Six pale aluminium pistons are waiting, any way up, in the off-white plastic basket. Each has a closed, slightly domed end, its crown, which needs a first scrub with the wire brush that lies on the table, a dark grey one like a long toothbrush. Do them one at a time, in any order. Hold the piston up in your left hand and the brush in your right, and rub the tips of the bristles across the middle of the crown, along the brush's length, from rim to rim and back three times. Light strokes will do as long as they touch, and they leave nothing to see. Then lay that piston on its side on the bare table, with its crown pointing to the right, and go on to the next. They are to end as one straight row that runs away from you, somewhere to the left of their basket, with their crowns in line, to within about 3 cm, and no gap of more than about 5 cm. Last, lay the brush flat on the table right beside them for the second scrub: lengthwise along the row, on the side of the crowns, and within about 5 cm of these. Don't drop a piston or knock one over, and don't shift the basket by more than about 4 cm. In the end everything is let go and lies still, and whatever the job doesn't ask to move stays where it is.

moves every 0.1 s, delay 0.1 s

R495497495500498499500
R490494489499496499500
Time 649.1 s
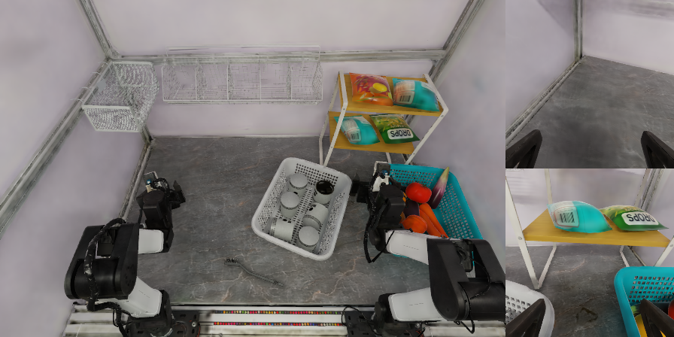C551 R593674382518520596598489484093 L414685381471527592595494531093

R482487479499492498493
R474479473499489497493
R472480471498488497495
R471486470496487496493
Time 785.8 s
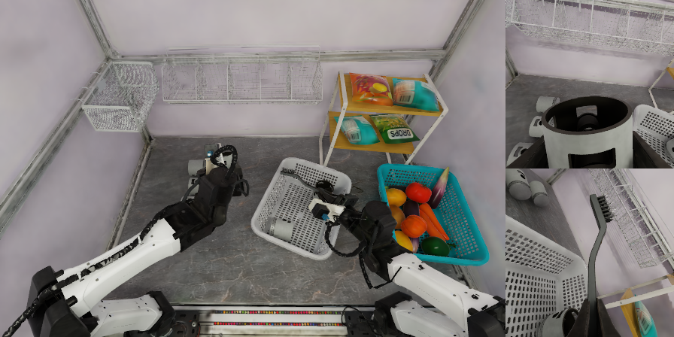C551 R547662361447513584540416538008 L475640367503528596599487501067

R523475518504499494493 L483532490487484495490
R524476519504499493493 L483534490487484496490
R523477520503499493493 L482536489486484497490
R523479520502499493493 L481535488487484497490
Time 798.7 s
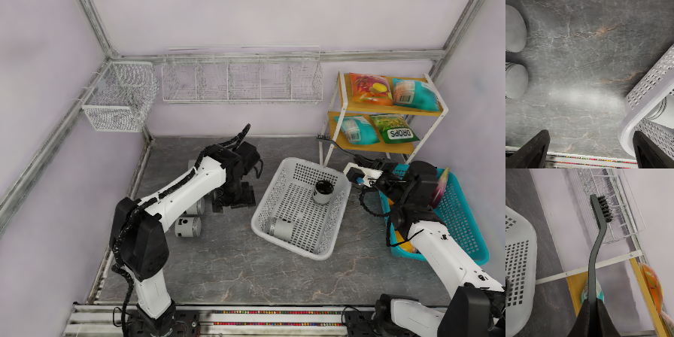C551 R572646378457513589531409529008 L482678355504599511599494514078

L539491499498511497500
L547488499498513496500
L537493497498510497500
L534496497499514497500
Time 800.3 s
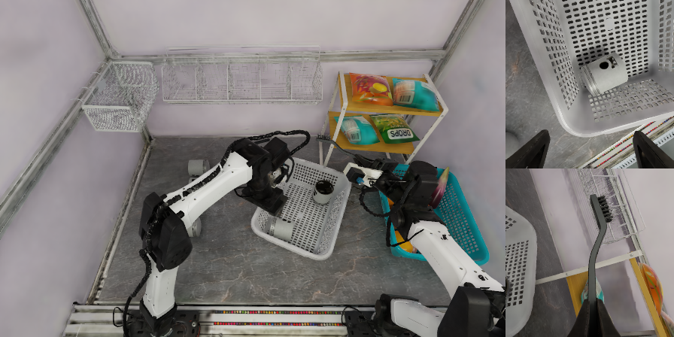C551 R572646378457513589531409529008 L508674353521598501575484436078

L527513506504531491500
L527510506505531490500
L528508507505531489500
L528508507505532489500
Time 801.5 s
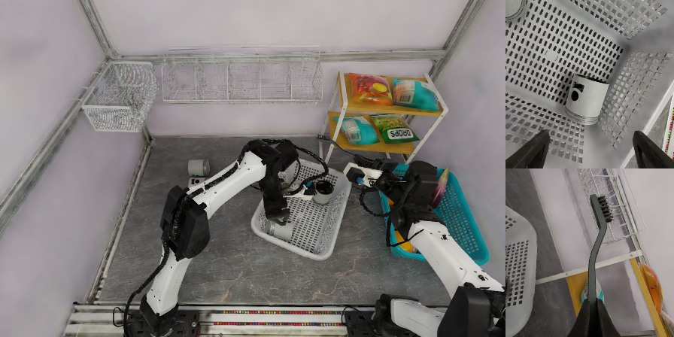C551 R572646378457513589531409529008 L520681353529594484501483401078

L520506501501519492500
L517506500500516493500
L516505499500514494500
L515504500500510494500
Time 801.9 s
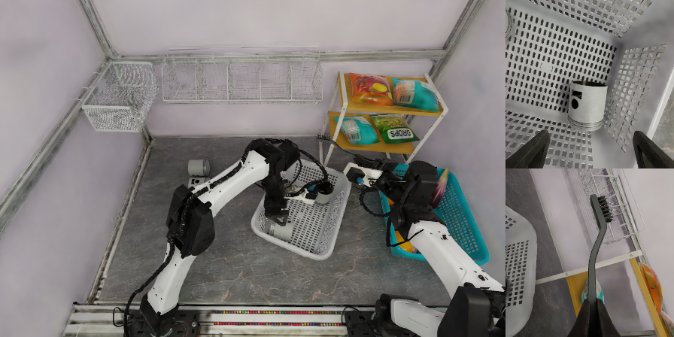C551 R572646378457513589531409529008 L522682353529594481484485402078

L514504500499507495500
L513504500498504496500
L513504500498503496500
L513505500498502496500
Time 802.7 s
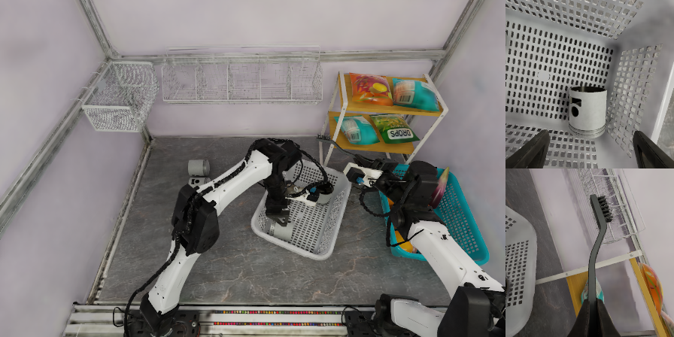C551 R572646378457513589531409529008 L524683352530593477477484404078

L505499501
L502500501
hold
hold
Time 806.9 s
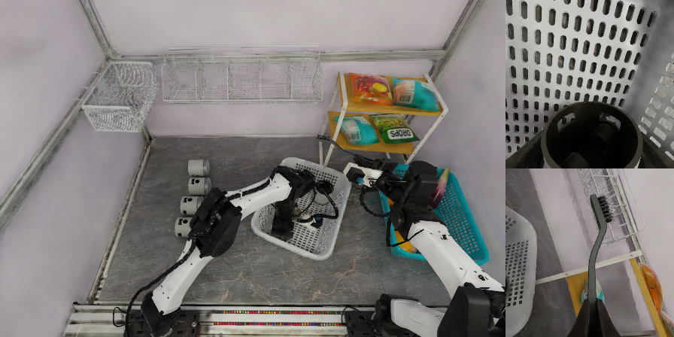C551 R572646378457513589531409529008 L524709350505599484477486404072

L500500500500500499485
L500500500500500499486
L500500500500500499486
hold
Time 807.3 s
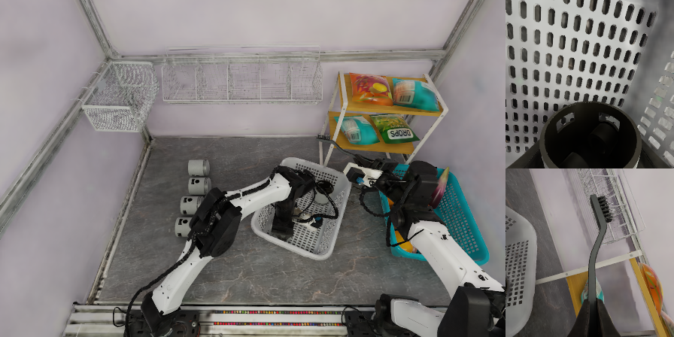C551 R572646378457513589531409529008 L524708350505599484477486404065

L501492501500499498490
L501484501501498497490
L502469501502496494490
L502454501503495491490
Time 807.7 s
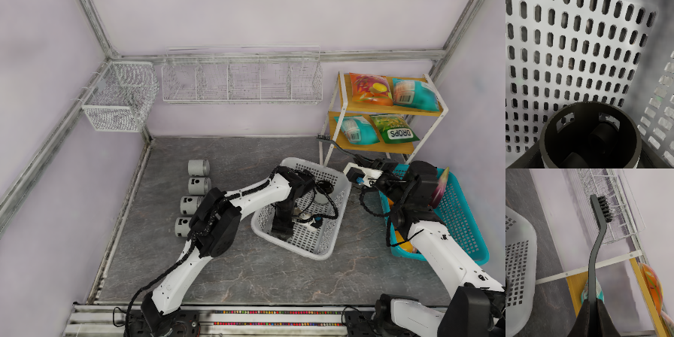C551 R572646378457513589531409529008 L524708350505599484477486404065

L504443502504494489490
L505435504506494487490
L505434504506493486490
L504435505505493486490
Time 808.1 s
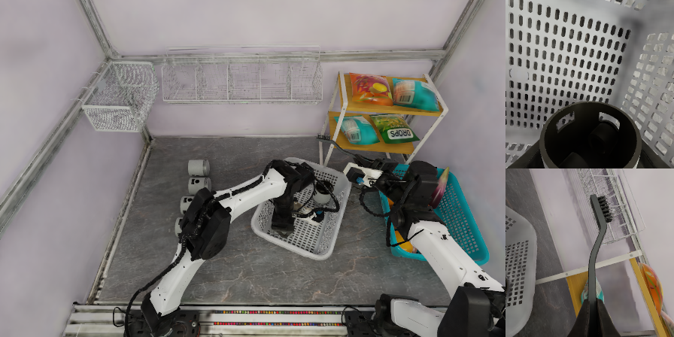C551 R572646378457513589531409529008 L524697349513598487479490403065

L504449506504494489490
L501448510505492487490
L498445513506490484490
L497447513506490484490
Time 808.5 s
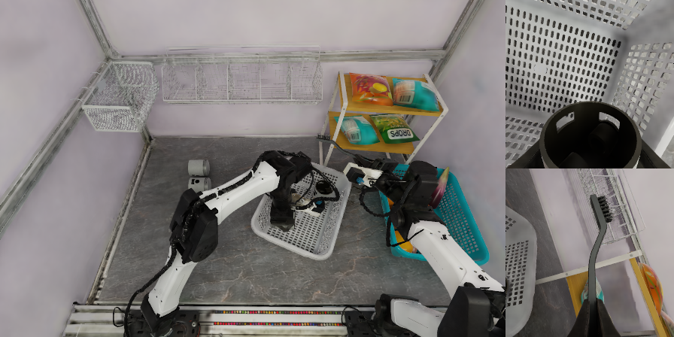C551 R572646378457513589531409529008 L524686350520597490484493402065

L492446518506487481490
L490449522506485478490
L494462519505488482490
L494459523507487480490
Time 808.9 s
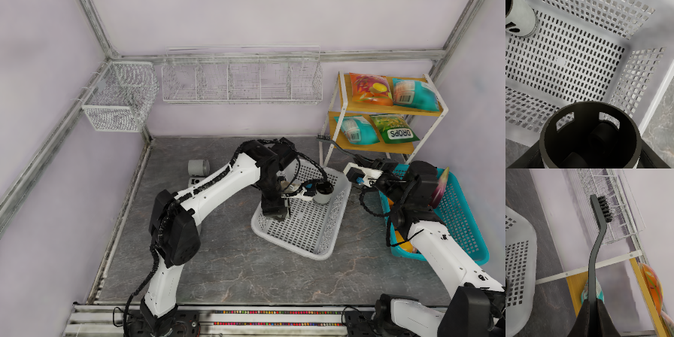C551 R572646378457513589531409529008 L518674353533594495496496400065

L496454526508486477490
L499460520507489480490
L497453524509487477490
L495449528510486475490
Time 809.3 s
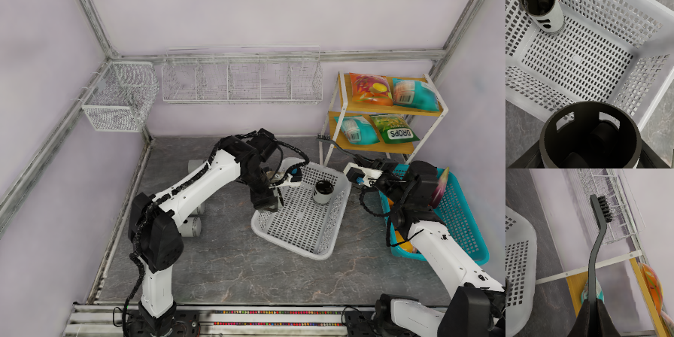C551 R572646378457513589531409529008 L513668358544590502510497401065

L498456523509489479490
L496450528510487478490
L496446529511486476490
L498454523510490479490
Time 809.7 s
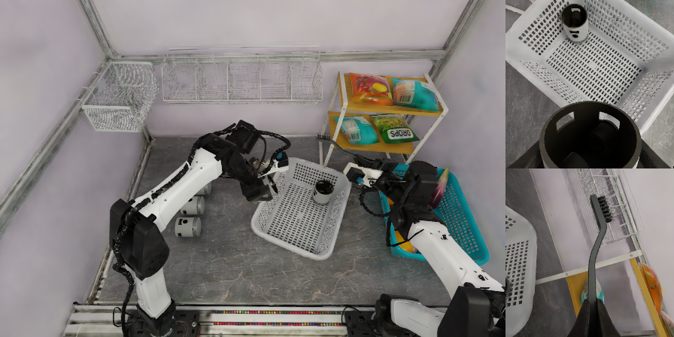C551 R572646378457513589531409529008 L507661363555583511524497403065

L495449526511488477490
L493444529512487475490
R494504497 L489446530513484473490
R487507494 L486446531515482472490
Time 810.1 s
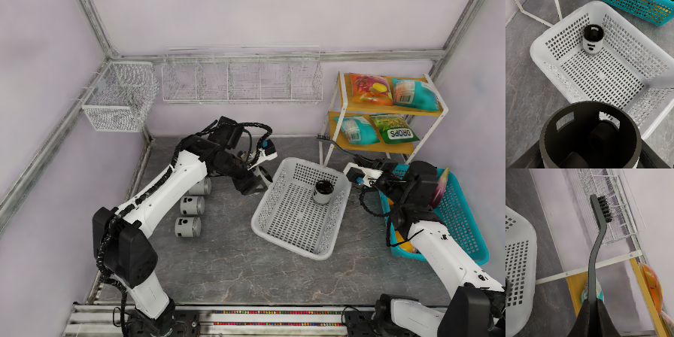C551 R572646378457513589531409529008 L502655368564574521537494407065

R476514488500500499493 L490451527515484473490
R469520483499499499493 L493454526516486474490
R469519482 L496456526517488476490
R471517483501502498493 L495457525517488477490
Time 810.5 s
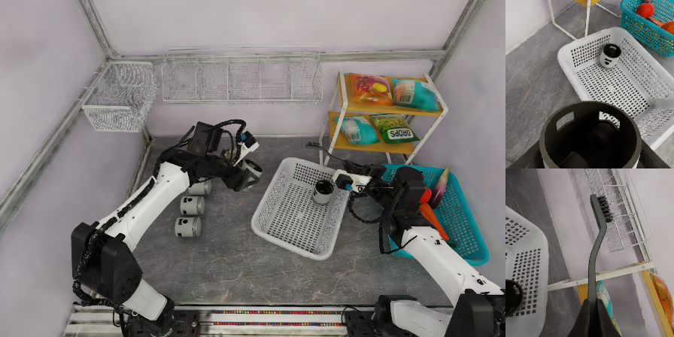C551 R563650375454515587529409531008 L495653372570563534553488416065

R472517483501503498493 L494454525518489478490
R471517483502503498493 L493452525519489478490
R483511489502504499493 L496451522519492481490
R483511490502504499493 L496451521519492482490
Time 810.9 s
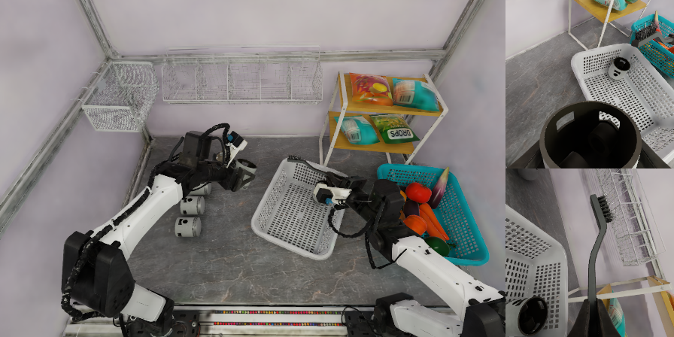C551 R551657369452517586525409532008 L491654375572553545562481424065

R480511489502504499493 L494450521520491482490
R472516485502503499493 L490451521520489481490
R480514488501503500493 L492451520519491483490
R483516491501504500493 L492449521520490484490
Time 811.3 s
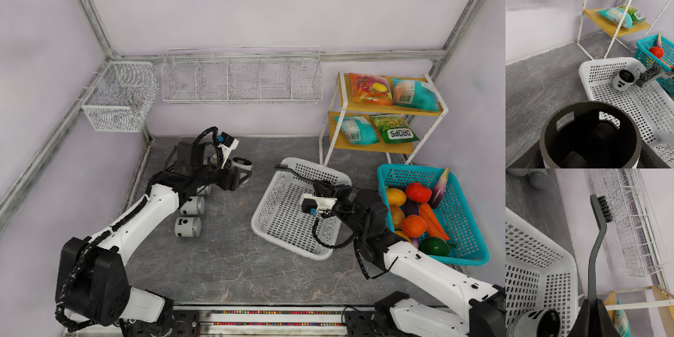C551 R543660365451517586522408531008 L488655377572546552566477429065

R481514491502505500493 L491448522520490484490
R472517487502503499493 L487450521520488483490
R480513489501503500493 L488450519520490486490
R481508496502504501493 L490448518520491488490
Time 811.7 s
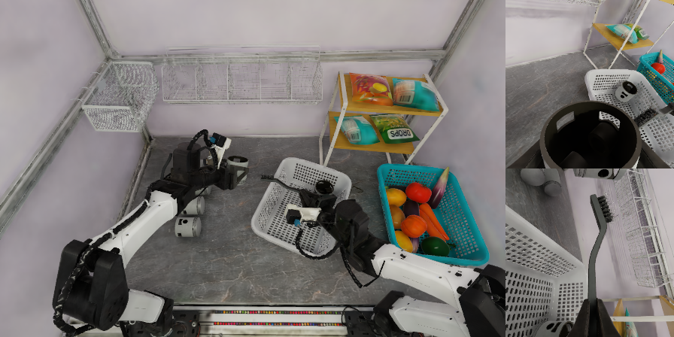C551 R531667360450520585518407532008 L485655380571537560570470435065

R477504500502504502493 L493446517520492489490
R470505500502502501493 L492447516520493490490
R467496504503500502493 L493450514519494491490
R472484511504501505493 L494452512519496493490
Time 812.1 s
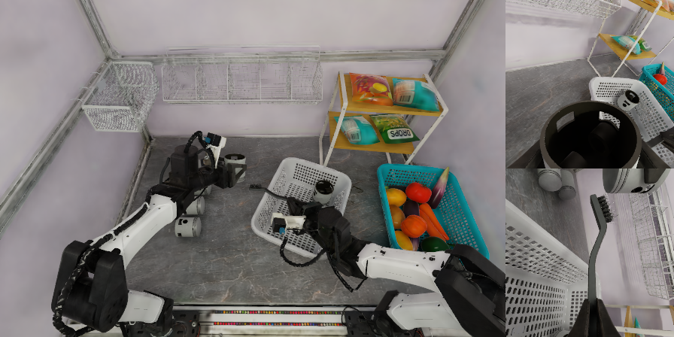C551 R522673358451523584514407534008 L483654382569532565572467439065

R476480513504501506493 L496452511518497494490
R479483511503500505493 L497452510518497495490
R482488507502500504493 L497453510518497495490
R485488506503500504493 L499454508517498495490
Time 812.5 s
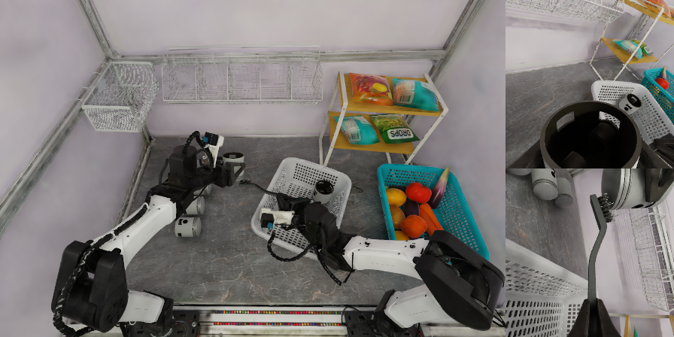C551 R515671361450522584515407533008 L482653383568530567573467440065

R487488505503500504493 L499457507516499495490
R490490505502500503493 L499463507514499496490
R490491504502500503493 L500470507512499497490
R489491504501499503493 L500477507509499498490
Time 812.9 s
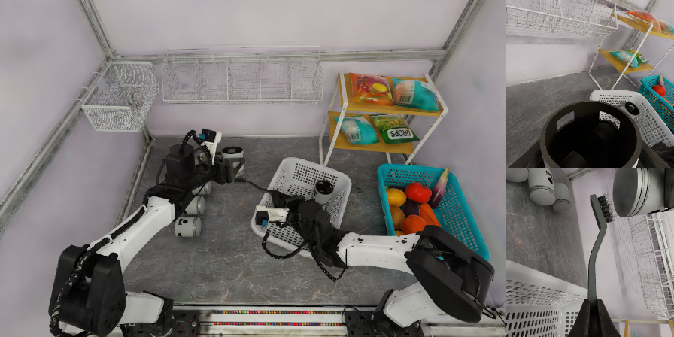C551 R512670363450520584516406532008 L482647383568523569573470438065

R489493504 L499483505506499499490
R491493503 L499490503504500499490
R493495501 L499497502
R495496500
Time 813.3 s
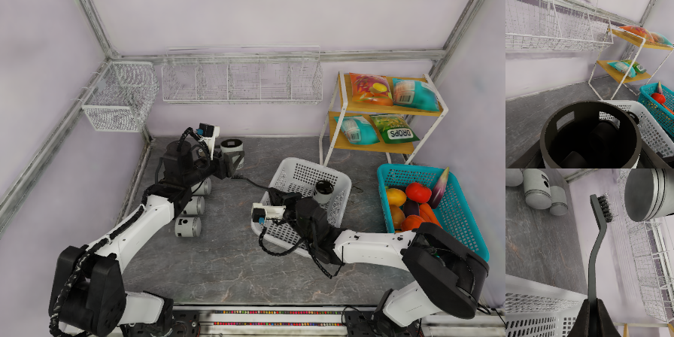C551 R509669364449519584516406531008 L482641385568516571573473437065

R496498500 L501504499
R497497500 L502504499
R497497500 L501504499
R497497500 L501504499
R498498500 L502504499
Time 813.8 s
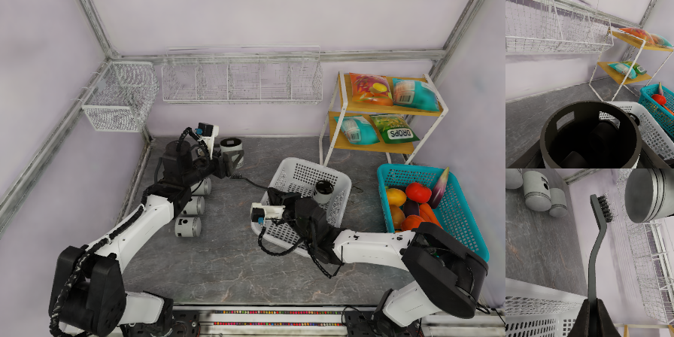C551 R509668364449519584517406531008 L482641385568516572573473437065

L502504499
L501504499
L501504499
L501504499
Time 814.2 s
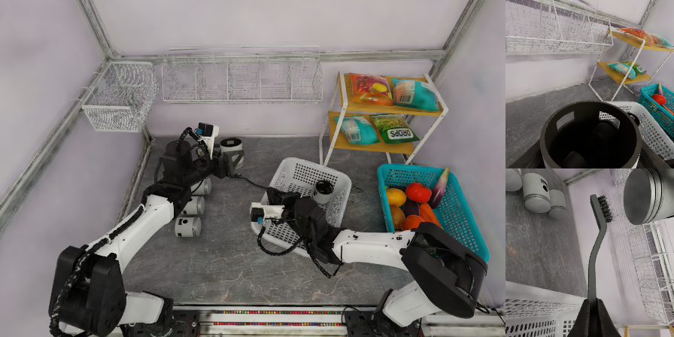C551 R508668364448518584517407531008 L482641385568515571572473436065

L501504500
L501504500
R502492502502501501493 L500504500
R504484505503501503493 L500504500
R513478504504503504493 L500504500
R522474503505504505493 L500504500
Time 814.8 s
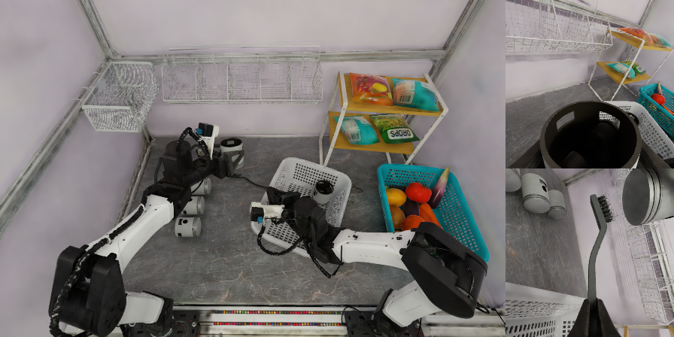C551 R508667364448518584518407531008 L482641385569515571572473436065

R527476499505504505493 L500504500
R529485496504504503493 L500504500
R516494498502502502493 L500505500
R503495502 L500505500
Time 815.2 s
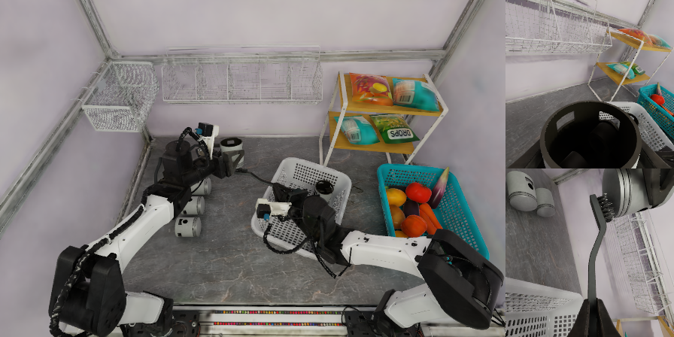C551 R513662364450513586522406527008 L482640385569515571572473436065

R486497506501499501493 L500505500
R472498510501498501493 L499505500
R463497513501497501493 L499504500
R459495512502496502493 L500503500
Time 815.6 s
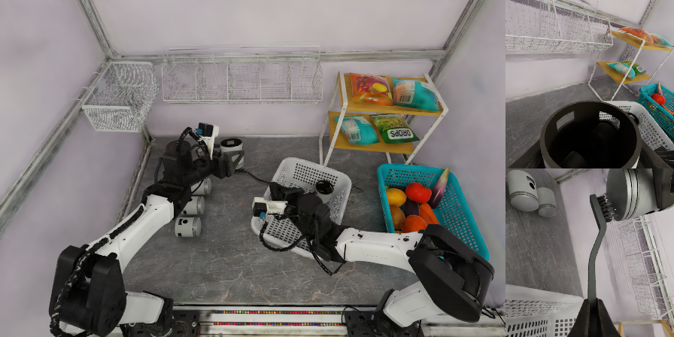C551 R509664366449515585520406529008 L482641385568516571572473437065

R468493509502497502493
R476492507502498503493
R494490502502499503493
R507491499502501502493
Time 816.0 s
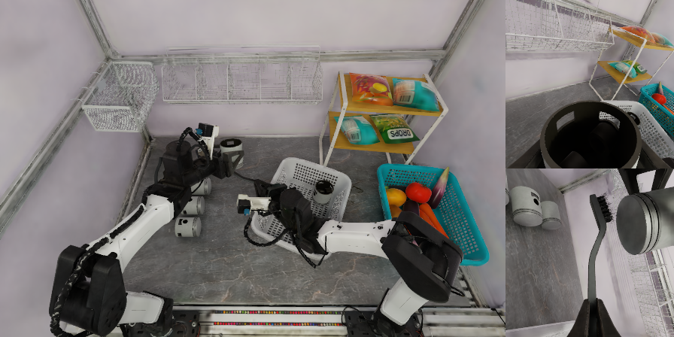C551 R498665369446516583518406529008 L481641385568516571573473437065

R524490495502502502493
R537489490502503503493
R547487487502505503493
R549485488503505504493
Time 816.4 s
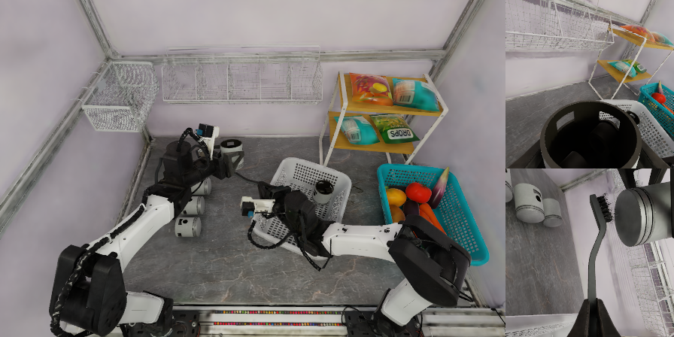C551 R503665367447516584519406530008 L482642385568517571572472437065

R540487491503505504493
R533490494503504503493
R514492498502502503493
R503494502502501502493
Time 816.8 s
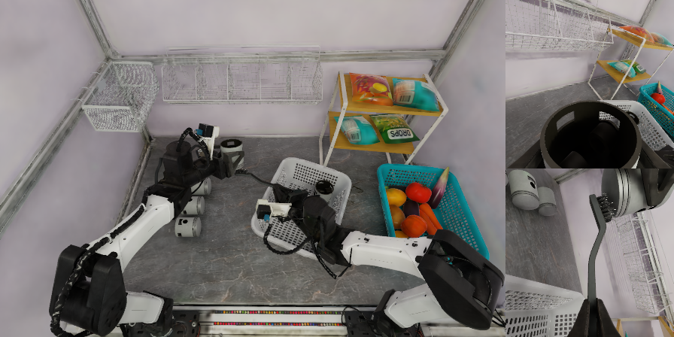C551 R513663364450514585521406528008 L482642385569516571572472436065

R486495506501499502493
R472496510501498501493
R462496514501497502493
R459494512502496502493
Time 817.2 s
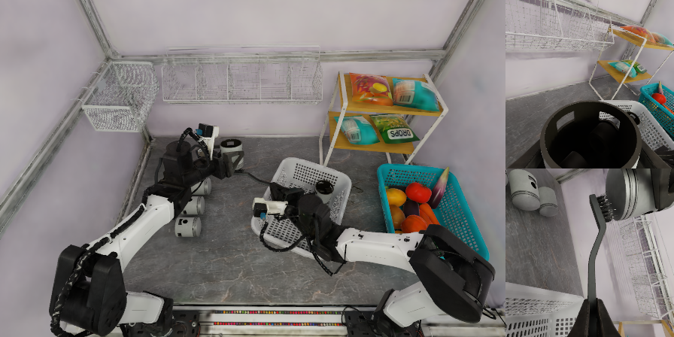C551 R509664366449516585519406529008 L481642385568516571573473437065

R468493509502497503493
R477492507502498503493
R494490502502499503493
R506490499502501503493 L500498499
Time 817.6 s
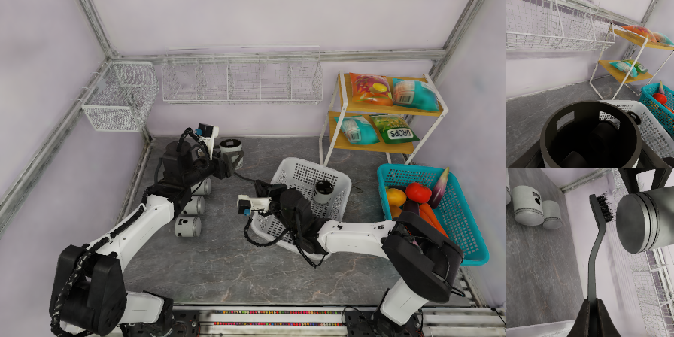C551 R499665369446516583518406530008 L481642385568517572573473437065

R523489494502502503493 L501498499
R536488490502504503493 L501498499
R547487487503505503493
R550487489503506504493 L500498500
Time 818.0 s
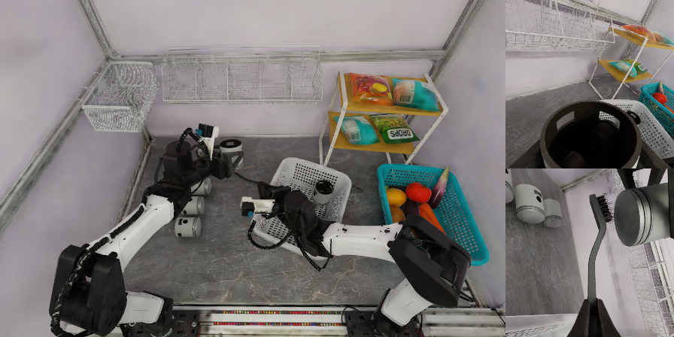C551 R503665366447516583518406530008 L481642385568517571573473437065

R542489492503505503493 L499498500
R533491494503504503493
R514493498502502502493
R502495501
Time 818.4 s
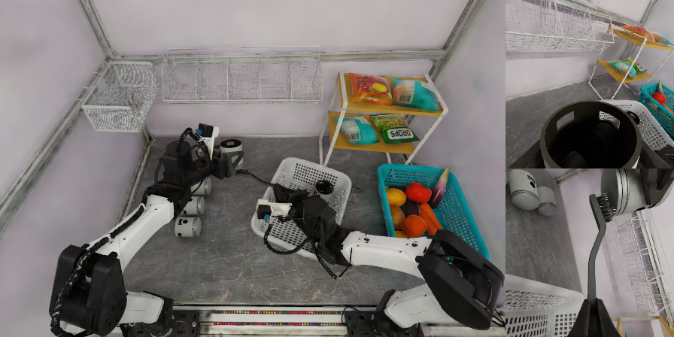C551 R513663364450514585521406528008 L481642385568517571572472437065

R485496506501499501493
R472497510501498501493
R462497513501496501493
R459495512501496502493
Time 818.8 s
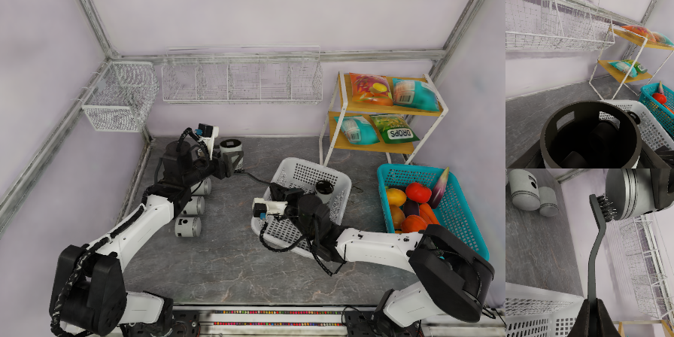C551 R509664366449516585519406529008 L481642385568517571573473437065

R468494509502497503493
R475493506502497503493 L501498499
R494491501502499503493
R507491499502501503493 L501498500
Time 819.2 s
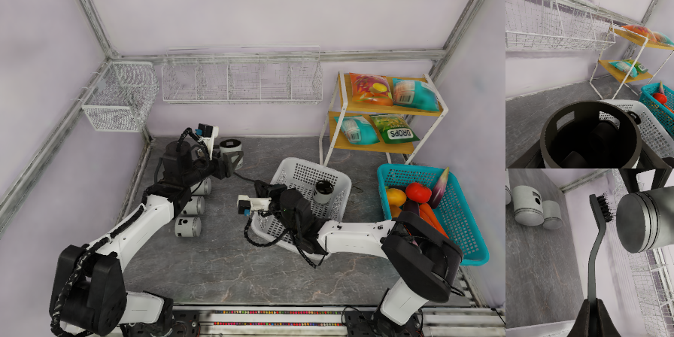C551 R498666369447516583518406530008 L481642385568517572573473437065

R523490494502502503493 L501498500
R537489490502503503493 L501498500
R546488486502504503493
R549486488503505503493
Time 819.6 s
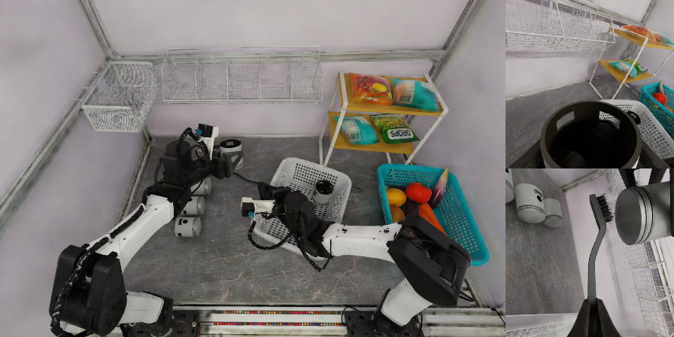C551 R503665367447516584519406529008 L481642385568517571573473437065

R540490491502505503493
R532492493502504503493
R522501493501503501493
R517508492499502500493
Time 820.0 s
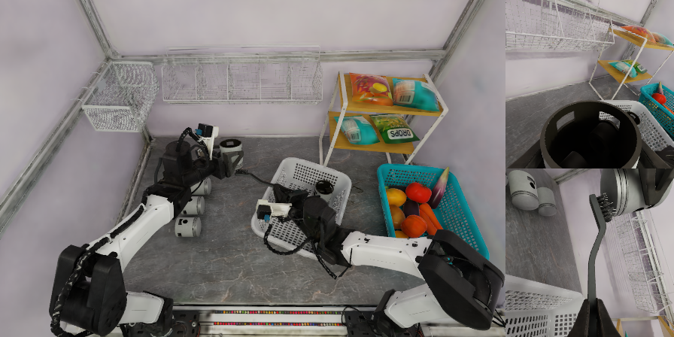C551 R514663363450514586521406528008 L481642385568516571573472437065

R519512490
R522512490499502499493
R523508490
R521501493
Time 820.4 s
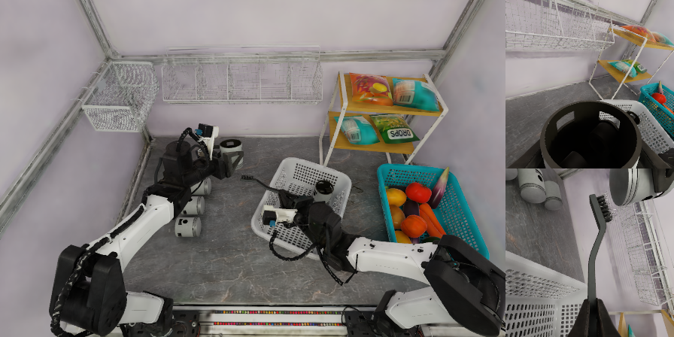C551 R518667360451517586520406529008 L481642385568517571573472437065

R519499495501502501493
R517499495
R516501495501502500493
R516503495
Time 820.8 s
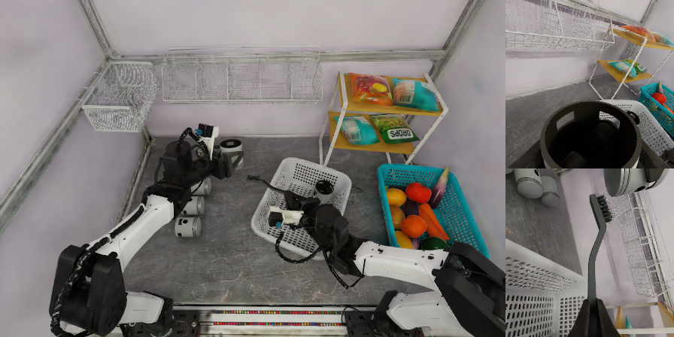C551 R522666359453515587522406528008 L481642385568517571573472437065

R516504495500502500493
R516504496
R512503496
R510504497
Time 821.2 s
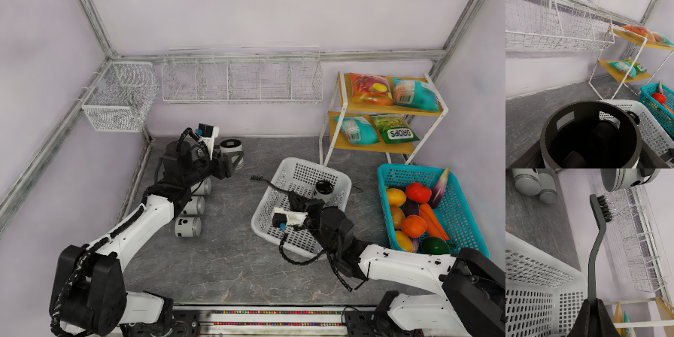C551 R524666358454514587523406527008 L481642385568517571573472437065

R507505497
R507506497
R507506497
R507506497
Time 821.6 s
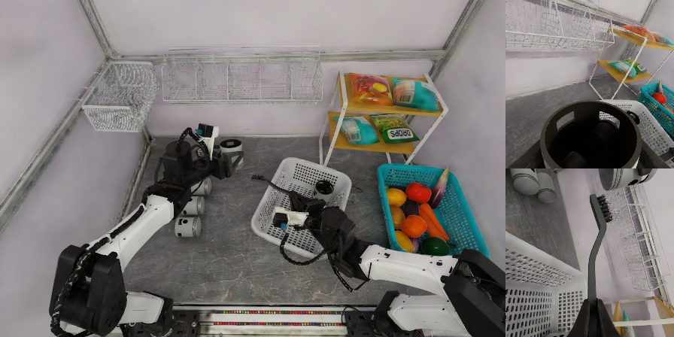C551 R525665358454514588523406527008 L481642385568517571573472437065

R506504498
R503502499
hold
hold
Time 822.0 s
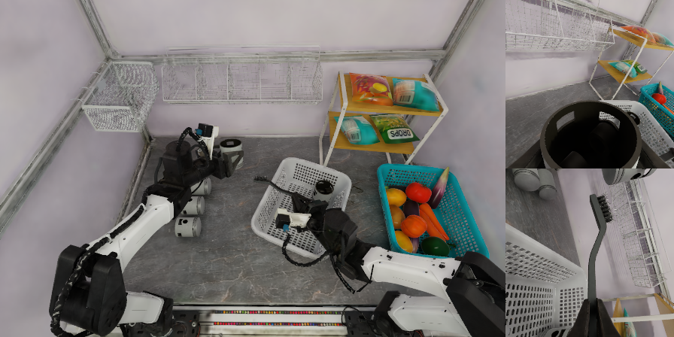C551 R527666358455514588523406527008 L481642385568516571573472437065

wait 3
R507500499 L498502497498498500490
R514500498501500499493 L496504495496496499490
R527498498502500498493 L492509490493492498490
R535496498503498496493 L489513486490489497490
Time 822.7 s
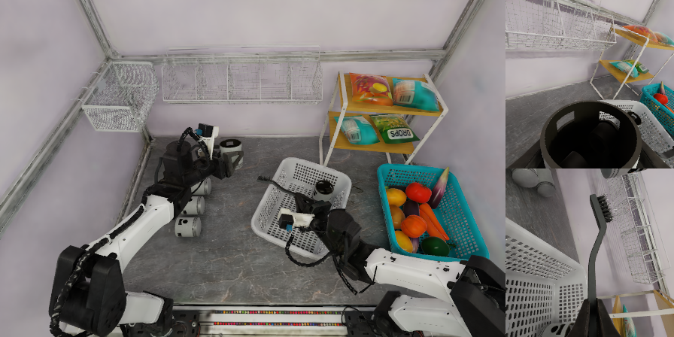C551 R530666358456513589524406526008 L481642385567517573574472439065

R532496498503497495493 L488518485488488497490
R530496498503495494493 L487526484485487497490
R528499498503493492493 L485532485483486496490
R532500499503493491493 L484536484482485496490
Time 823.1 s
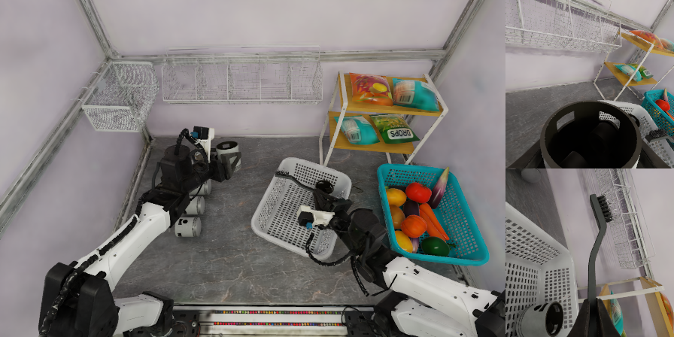C551 R544662358458509591524405520008 L479641381560519578578467447065

R517502497501492492493 L487531488486489497490
R515501496501490493493 L487529488486488497490
R518501496501490492493 L486529487485487497490
R530497499503492492493 L485531483484486497490
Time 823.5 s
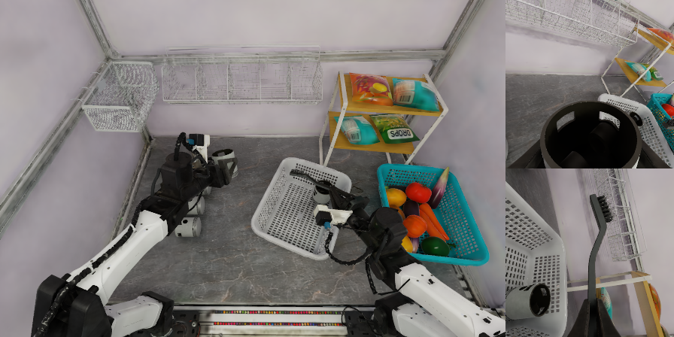C551 R555660359457507590519403517008 L475645377552526581582460460065

R517498497502492494493 L487528487487489497490
R513497497502490494493 L486530487486488497490
R516494497503489494493 L485533486485487497490
R530489500504491494493 L485535483483486497490
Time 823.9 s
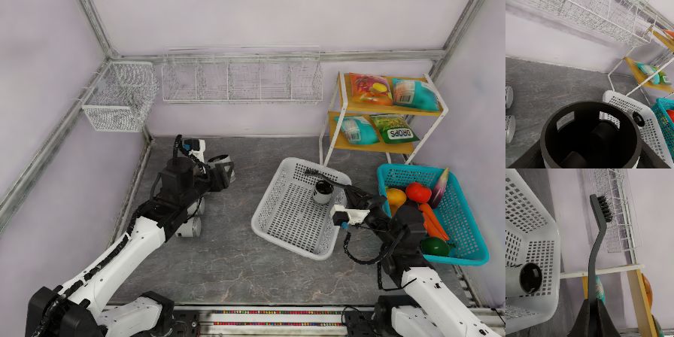C551 R566659359457506590515402514008 L472648374545531584585455472065

R518488500504492495493 L487530486486489498490
R514485500505489495493 L486530486486488498490
R517485500505489494493 L485532485485486498490
R531482503507492494493 L484534482484485497490
